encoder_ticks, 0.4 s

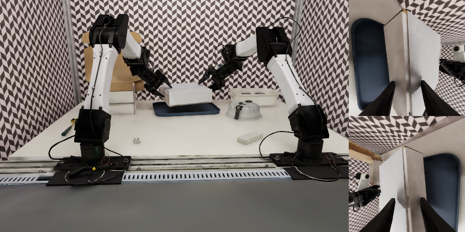R joints 11 137 121 -37 -40 28, 554 -84 113, 32 71 -62, 8 -68 -73, 48. L joints -12 121 91 -19 33 -41, 509 101 103, 43 -65 -63, 10 -66 74, 48. Camera -633 101 340, 95 -3 -30, -4 -100 0
2174,3602,3422,1622,1596,2365,48,1906,3423,3084,1834,2419,1576,48

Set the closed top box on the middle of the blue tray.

2193,3621,3440,1616,1536,2356,48,1894,3440,3102,1876,2461,1574,48
